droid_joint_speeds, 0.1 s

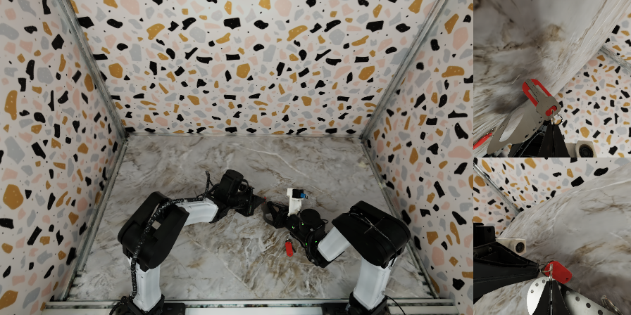R joints 32 109 21 76 -5 34, 338 -72 68, 77 59 -22, 40 -73 -56, 2. L joints -36 108 57 16 26 -108, 352 -38 81, 34 -78 -52, 70 -16 69, 2. Camera -115 75 875, 64 -2 -77, -1 -100 2

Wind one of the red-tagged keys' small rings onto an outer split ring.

[-0.07, -0.17, 0.06, -0.18, -0.05, 0.00, 1.00, -0.01, 0.00, -0.13, 0.09, -0.03, 0.02, 1.00]
